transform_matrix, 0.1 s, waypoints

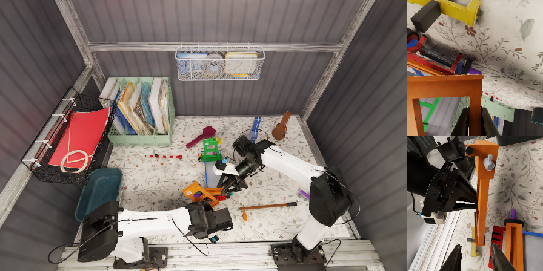R 205 -12 168, -42 73 -55, 90 26 -35, 32. L 157 81 111, 63 4 -77, -40 87 -28, 12. Camera -107 67 894, 63 -1 -78, -2 -100 0
right matrix: 0.113 0.902 -0.418 0.205 0.639 0.256 0.725 -0.012 0.761 -0.349 -0.547 0.168; gripper: 0.032
left matrix: -0.659 -0.403 0.635 0.157 -0.491 0.870 0.043 0.081 -0.570 -0.284 -0.771 0.111; gripper: 0.012

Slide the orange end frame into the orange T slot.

right matrix: 0.113 0.902 -0.418 0.206 0.639 0.256 0.725 -0.012 0.761 -0.349 -0.547 0.166
left matrix: -0.659 -0.356 0.663 0.158 -0.464 0.886 0.015 0.069 -0.593 -0.298 -0.749 0.116; gripper: 0.000
